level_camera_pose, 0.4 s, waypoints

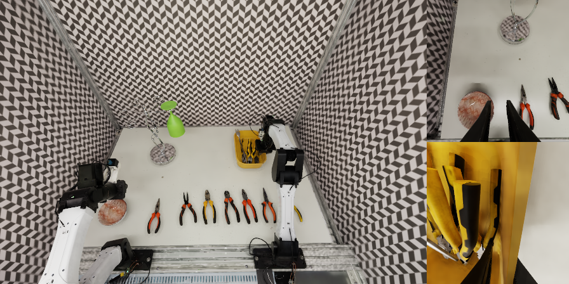R 262 835 606, -4 100 7, 100 4 3, 23. L -383 689 336, -1 83 56, 100 0 1, 23. Camera 869, -1 77 64, 100 1 0
R565709402496600507600504503023 L404672334499583556600500501023

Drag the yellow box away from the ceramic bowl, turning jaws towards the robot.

R567706401493600506600507500034 L404672334499583556600500501024
